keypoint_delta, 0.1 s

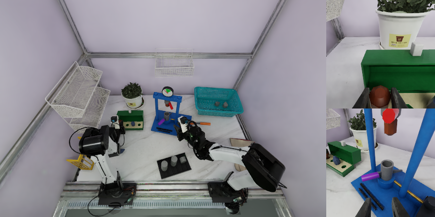R 90 711 445, -53 26 81, 84 0 55, 29. L -304 796 527, -2 20 98, 100 1 2, 28. Camera 869, 0 77 63, 100 0 0

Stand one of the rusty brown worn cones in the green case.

R500500500504501502497501497 L500507500489508497510509497
